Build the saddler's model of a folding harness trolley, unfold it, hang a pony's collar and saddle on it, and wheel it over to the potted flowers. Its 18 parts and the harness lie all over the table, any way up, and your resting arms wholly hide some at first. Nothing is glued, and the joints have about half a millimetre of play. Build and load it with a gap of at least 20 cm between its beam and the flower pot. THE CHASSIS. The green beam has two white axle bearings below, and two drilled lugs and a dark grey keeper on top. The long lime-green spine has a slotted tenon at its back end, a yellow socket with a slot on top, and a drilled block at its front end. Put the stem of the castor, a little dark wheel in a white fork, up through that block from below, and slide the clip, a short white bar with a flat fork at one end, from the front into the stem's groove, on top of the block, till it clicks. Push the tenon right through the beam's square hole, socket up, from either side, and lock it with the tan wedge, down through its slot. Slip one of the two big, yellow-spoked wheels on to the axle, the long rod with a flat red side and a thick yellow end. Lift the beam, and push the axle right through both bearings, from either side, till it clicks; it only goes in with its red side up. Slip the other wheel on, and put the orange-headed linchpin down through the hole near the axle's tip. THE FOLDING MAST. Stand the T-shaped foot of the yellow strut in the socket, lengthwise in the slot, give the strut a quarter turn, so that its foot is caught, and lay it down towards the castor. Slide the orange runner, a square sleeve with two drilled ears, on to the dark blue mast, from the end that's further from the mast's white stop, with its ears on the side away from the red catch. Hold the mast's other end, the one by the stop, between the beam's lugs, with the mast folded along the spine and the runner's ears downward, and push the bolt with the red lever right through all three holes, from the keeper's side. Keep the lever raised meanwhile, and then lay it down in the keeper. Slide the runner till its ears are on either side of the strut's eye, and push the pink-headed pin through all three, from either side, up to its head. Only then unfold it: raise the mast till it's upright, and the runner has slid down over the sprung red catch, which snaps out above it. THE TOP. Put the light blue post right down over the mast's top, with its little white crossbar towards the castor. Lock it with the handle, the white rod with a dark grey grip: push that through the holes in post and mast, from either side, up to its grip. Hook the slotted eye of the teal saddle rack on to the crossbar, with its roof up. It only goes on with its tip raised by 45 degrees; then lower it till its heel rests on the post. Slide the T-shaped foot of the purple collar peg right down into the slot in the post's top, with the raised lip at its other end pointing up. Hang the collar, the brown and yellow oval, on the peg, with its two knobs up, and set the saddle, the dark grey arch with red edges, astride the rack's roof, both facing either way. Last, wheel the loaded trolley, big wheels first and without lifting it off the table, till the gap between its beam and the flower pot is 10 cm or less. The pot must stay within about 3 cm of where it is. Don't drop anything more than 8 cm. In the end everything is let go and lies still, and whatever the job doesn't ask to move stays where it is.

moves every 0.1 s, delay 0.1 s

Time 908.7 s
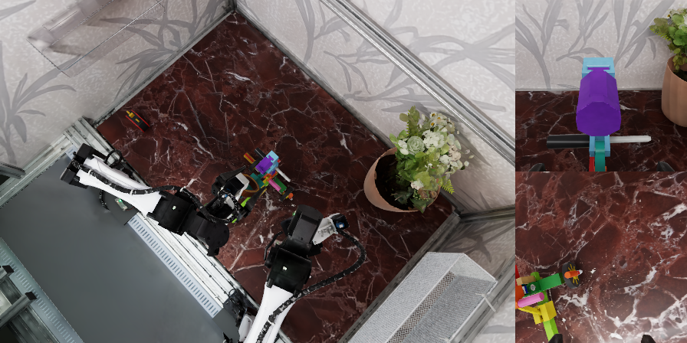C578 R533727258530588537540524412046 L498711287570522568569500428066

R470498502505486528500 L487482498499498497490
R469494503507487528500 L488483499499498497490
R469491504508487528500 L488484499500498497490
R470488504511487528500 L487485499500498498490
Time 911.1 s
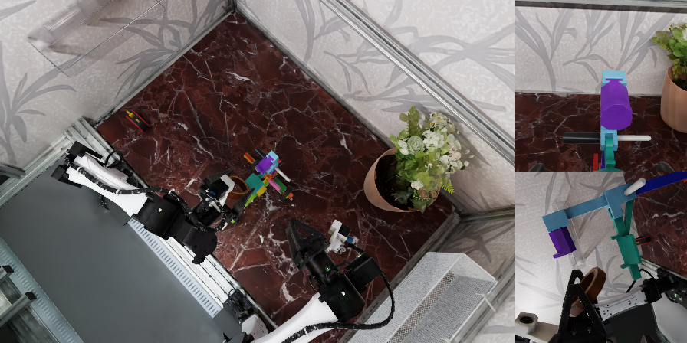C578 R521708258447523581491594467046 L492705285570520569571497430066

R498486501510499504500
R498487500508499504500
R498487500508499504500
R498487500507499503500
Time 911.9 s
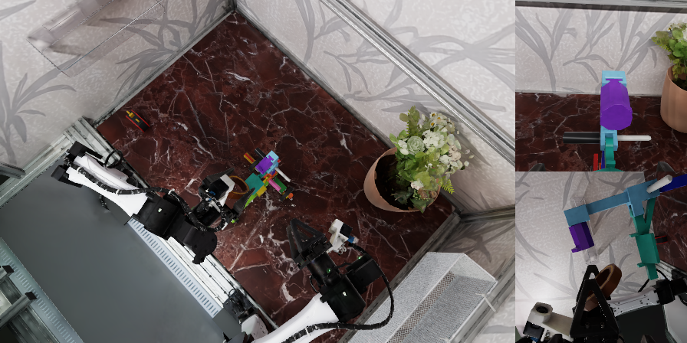C578 R521705258446514583488596476046 L492705285570520569571497430066

hold
hold
hold
L495498508499500502490
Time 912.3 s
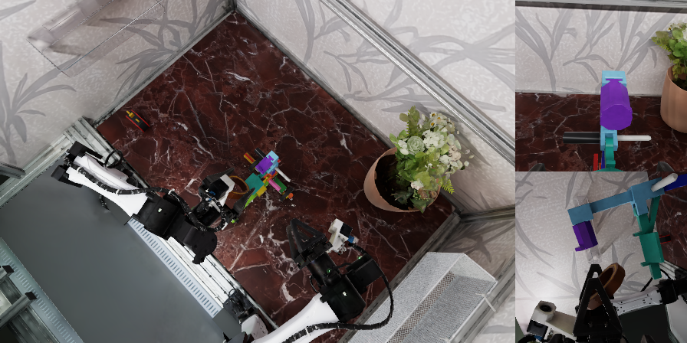C578 R521704258446513583487596476046 L492705285570520569571497430066

L489494516499499503490
L483506522497499507490
L478516527496499510490
L475526530494499512490
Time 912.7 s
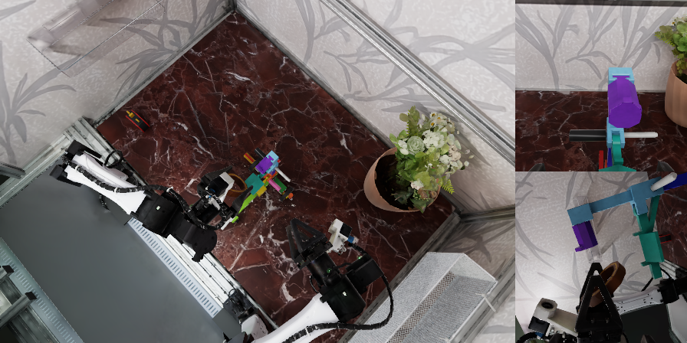C578 R521704258446513583486596476046 L490705288569523569571499430066

L475539528494499515490
L477547524494500515490
L479549522493500515490
L484536516494500511490
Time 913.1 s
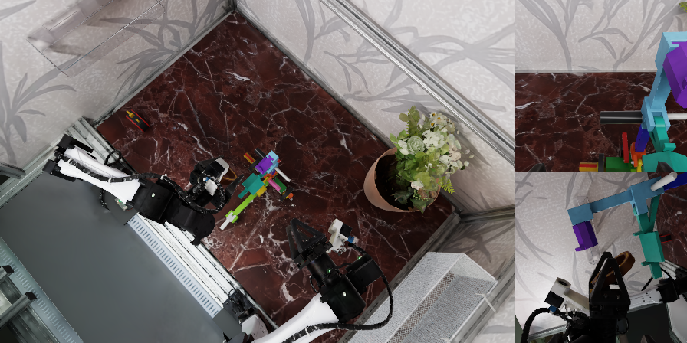C578 R520704258446513583486596476046 L484715296564534569572504431066

L485533515493499509490
L484536515493499509490
L480544519493498510490
L484534515494498508490
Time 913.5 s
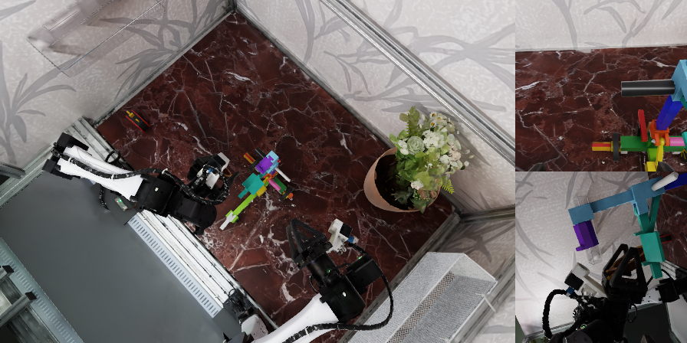C578 R520704258446513583486596476046 L480726301559544568572508432066

L486533513493498507490
L486535512493498507490
L483543516492497508490
L487533512493498506490
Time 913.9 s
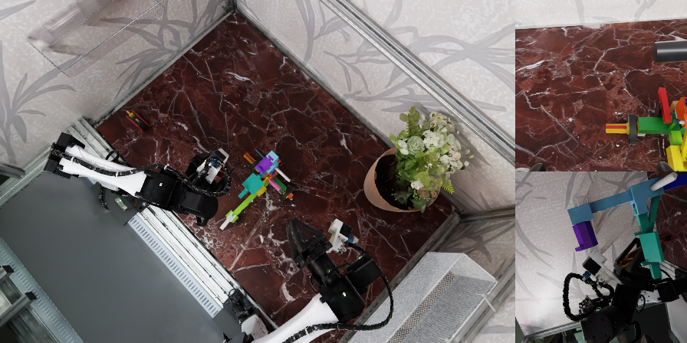C578 R520704258446513583487596476046 L476736305553553567573511433066

L489532511493498504490
L489534510492498503490
L486542513492497505490
L489532510493497504490
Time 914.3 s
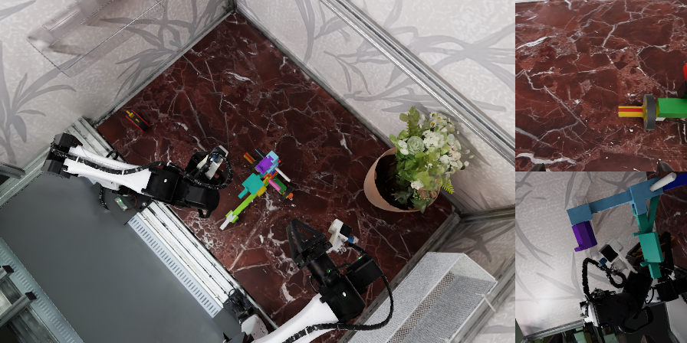C578 R520704258446514583487596476046 L473748309547560565574513434066

L491532509493498503490
L492535509493497503490
L489546512493497505490
L491535508494498504490
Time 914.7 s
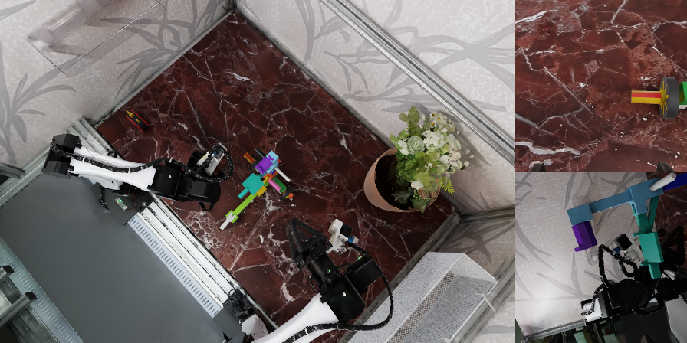C578 R520704258446514583487596476046 L470757312542566563576513436066

L493537507495499503490
L494539506496499502490
L492544508497499502490
L494533506498500502490
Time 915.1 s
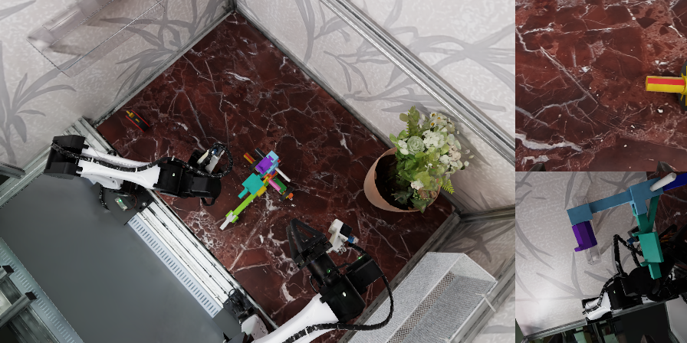C578 R520704258446514583487596476046 L467768314538570561577512438066

L497526505
L500522504
L497524504
L496523503
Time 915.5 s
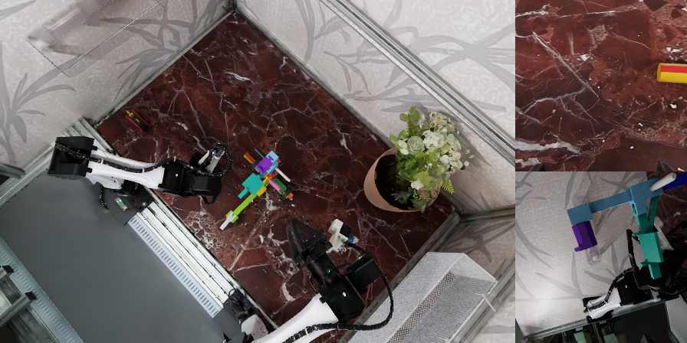C578 R520704258446514583487596476046 L467776315538570560577511438066

L497519503
L497514503
L496514503
L495514503
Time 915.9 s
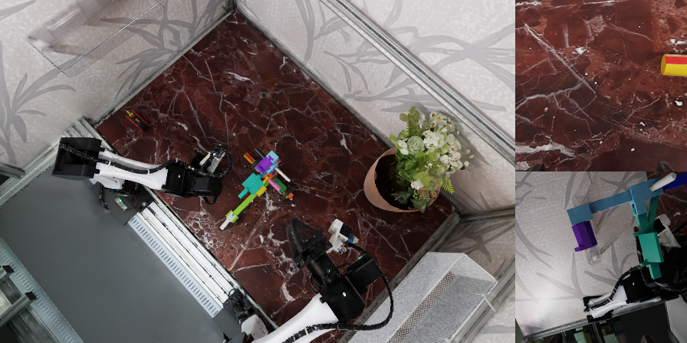C578 R520704258446514583487596476046 L467779316539570560577510437066

L494515503500501503490
L493516503500501503490
L493515503500500503490
L493515503500500503490
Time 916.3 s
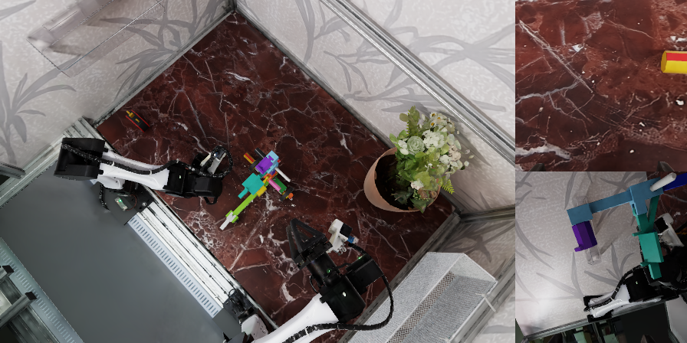C578 R520704258446514583487596476046 L468781316539570559577510437066

L493514503500500503490
L493512503
L493510503
L493508503
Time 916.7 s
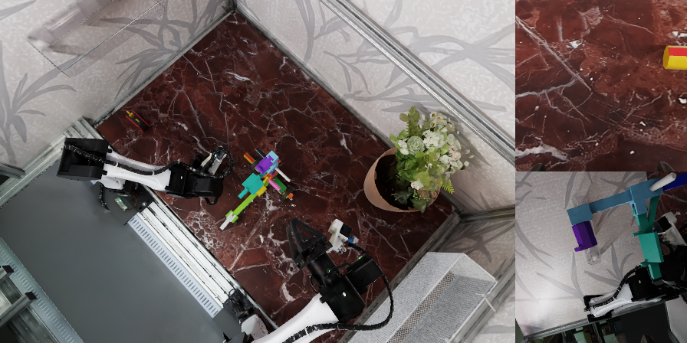C578 R520704258446514583487596476046 L468783316539570559577510437066

L492508503500500503490
L492508503500500503490
L493507503
L496505501
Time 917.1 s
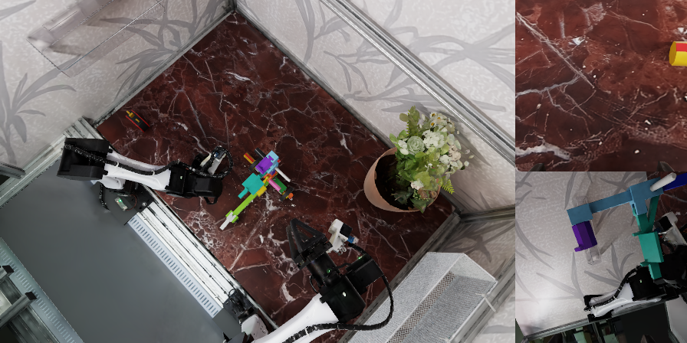C578 R520704258446514583487596476046 L467784316538571560577511438066

L497503501
L497503500
L497503500
L497503500
